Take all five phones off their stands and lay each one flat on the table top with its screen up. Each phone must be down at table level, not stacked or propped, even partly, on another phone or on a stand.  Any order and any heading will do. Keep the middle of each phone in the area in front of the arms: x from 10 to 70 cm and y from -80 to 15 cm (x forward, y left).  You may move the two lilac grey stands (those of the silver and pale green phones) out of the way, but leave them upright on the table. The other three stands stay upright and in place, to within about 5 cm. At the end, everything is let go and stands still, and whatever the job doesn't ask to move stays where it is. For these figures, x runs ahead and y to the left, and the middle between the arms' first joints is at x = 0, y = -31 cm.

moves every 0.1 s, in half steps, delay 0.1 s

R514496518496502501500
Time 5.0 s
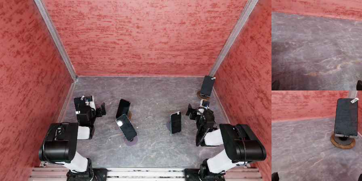C551 R604689379519519596598504480095 L437696386501540592599490503096

R529490535489504502500
R546480558483506504500
R553470572480506506500
R547474562478504507500
R544484557472504508500
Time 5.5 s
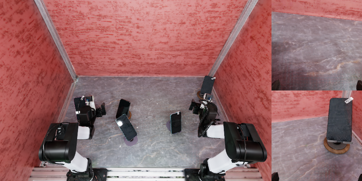C551 R613686389524527593597504474095 L437696386501540592599490503095

R547494556467504509500
R547496556465504510500
R549506554463506510500
R548514550460506511500
R545512547462506512500
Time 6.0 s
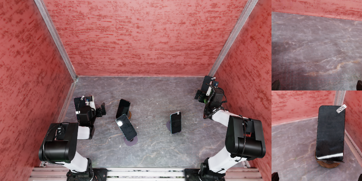C551 R623682402527543586595503469095 L437696386501540592599490503095

R542510540467506509500
R534508530472504508500
R528508521476502507500
R523506517480502506500
R520502513487502505500
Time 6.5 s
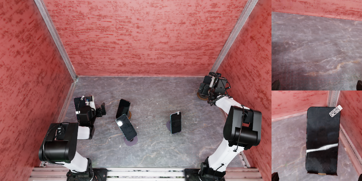C551 R630683409528557577594502465095 L437696386501540592599490503095

R515498514491500504500
R515496514493500505500
R517492516495500503500
R516490518495500503500
R516490518
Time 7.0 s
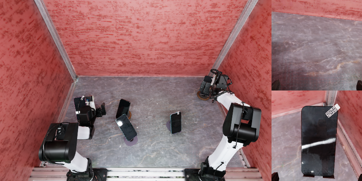C551 R632684411528561574593502464095 L437696386501540592599490503095

R515490516
R510492510
R506492508
R505490507
R506490510
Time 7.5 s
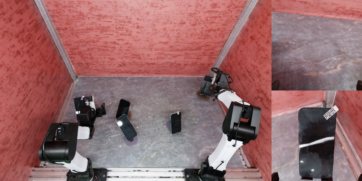C551 R633684412528563573593502463095 L437696386501540592599490503095

R506488510
R506490508
R503494503
hold
hold
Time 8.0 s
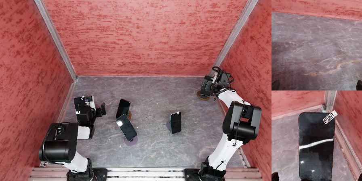C551 R634682413527562574593502464095 L437696386501540592599490503095

hold
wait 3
R505510522498502500500
R509520541
R514532556498504502500
R511540552496504501500
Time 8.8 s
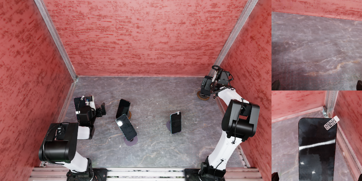C551 R636685419527562574593502464095 L437696386501540592599490503095

R508534545496504501500
R504520530
R505512524
R504512519
R505514522
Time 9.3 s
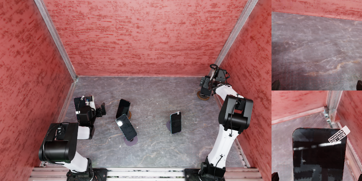C551 R638690427527563573593502464095 L437696386501540592599490503095

R502518517
R503516515
R503512513
R503510513
R503510513
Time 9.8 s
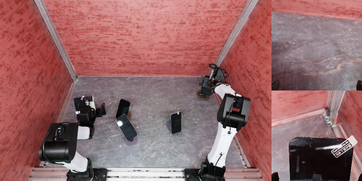C551 R639692430527563573593502464095 L437696386501540592599490503095

R502512509
R501510504
R500506500
hold
hold
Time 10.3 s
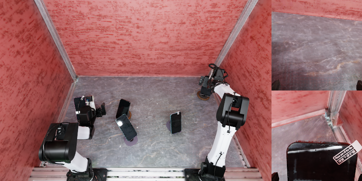C551 R639693431527564572593502464095 L437696386501540592599490503095

hold
hold
R500502500500504500460
R500502500500502500460
R500502500500502500468
R500502500500500500474
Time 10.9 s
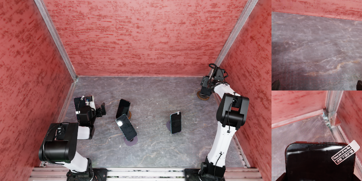C551 R640693431528564572592502462071 L437696386501540592599490503095

R500502500500500500474
R500502500500500500474
R502492509
R507480516
R507464522
R508450520
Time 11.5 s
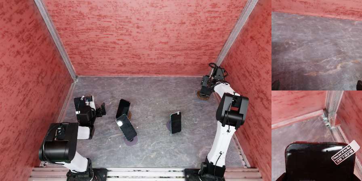C551 R640693433528565571592502462071 L437696386501540592599490503095

R505438513
R503430507
R502444502
R500460500
R500470500
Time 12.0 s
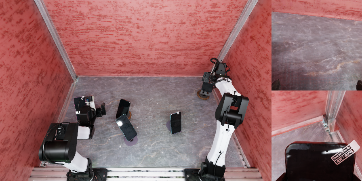C551 R641687434528566570592502461071 L437696386501540592599490503095

R500468502506498499490
R499464506509498498490
R501464506509498498490
R501466506509498498490
R501466506509498498490
R501468506509498498490
R501468506509498498490
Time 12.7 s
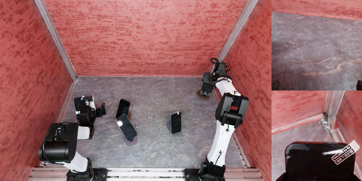C551 R640688434528566569592502461071 L437696386501540592599490503095

R501468504507500497490
R501470504507500497490
R501472504507500497490
R502482502
R500496502
R500506500
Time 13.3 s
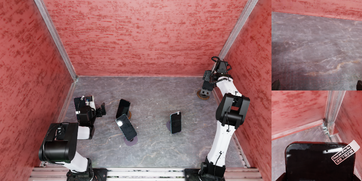C551 R641682435529563572592502462071 L437696386501540592599490503095

R500512498
R500512498
R500512498
R500512498
R500512498
R498510498
R500512498
R498510500
R491506475493500503490
R482504451488500506490
R474504424482500508490
R467492410480500508490
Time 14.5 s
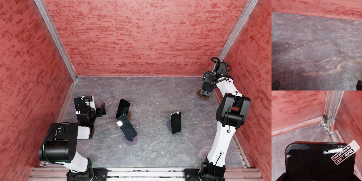C551 R639685430528566569592502461071 L437696386501540592599490503095

R466488408477500509490
R465504404473500510490
R463526401468500513490
R460546395463500516490
R459560392459500517490
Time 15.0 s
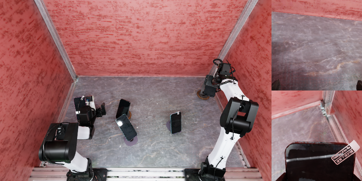C551 R635681415526574562592501461071 L437696386501540592599490503095

R459562392459500517490
R458560394461500518490
R458564396461500518490
R460568398462500516490
R460570398462502516490
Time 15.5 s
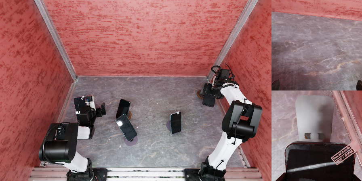C551 R630690400520585548592500462071 L437696386501540592599490503095

R461578401463502516490
R462582405465502517490
R463584412468502515490
R466582425475502513490
R471574438482502508490
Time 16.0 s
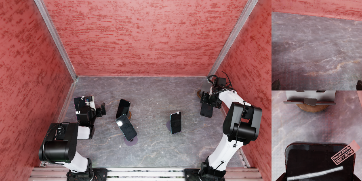C551 R626704385515593534592499461071 L437696386501540592599490503095

R474562453488500506490
R479546466493500505490
R483538476495500505490
R485536478493500505490
R485536478492500506490
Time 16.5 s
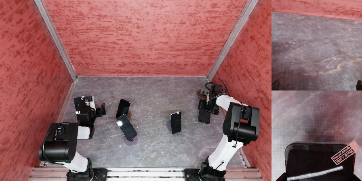C551 R624712382515593534592499461071 L437696386501540592599490503095

R483538474490500506490
R484538472488502508490
R484540470486502507490
R484542472484502507490
R482548469484500507490
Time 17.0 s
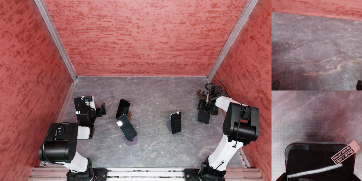C551 R624713383515592537592500461071 L437696386501540592599490503095

R481552465482500508490
R482552463482500508490
R482548463480500508490
R481546465480500508490
R481546465480500508490
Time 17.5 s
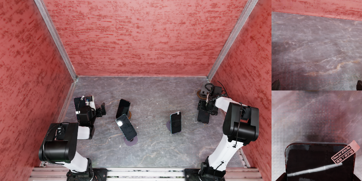C551 R625713383516591538592500461071 L437696386501540592599490503095

R481546465480500508490
R483544465480502508490
R487534468484502507490
R491518477489502504490
R496504489
